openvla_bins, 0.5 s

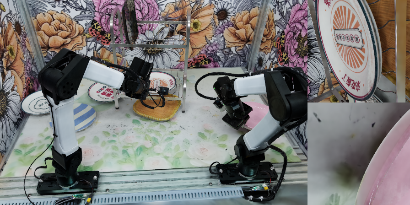R 351 87 1043, 45 52 72, 70 -71 8, 6. L -39 -64 1126, 20 0 98, -18 98 4, 21. Camera 763, -1 -80 -61

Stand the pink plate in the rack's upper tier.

128 124 127 129 129 129 0 127 126 127 129 127 127 61
